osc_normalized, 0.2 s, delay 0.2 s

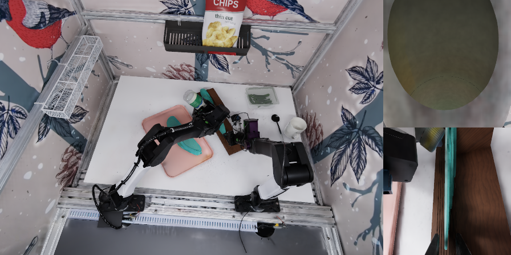R 341 -190 38, 54 49 -68, 39 -86 -31, 16. L 462 -47 143, 91 29 -28, -41 66 -63, 62. Camera -151 11 969, 50 -2 -87, 0 -100 2

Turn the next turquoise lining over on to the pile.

[0.000, 0.002, 0.001, 0.000, 0.000, 0.000, 0.66, 0.002, 0.003, 0.000, 0.000, 0.000, 0.000, 0.55]
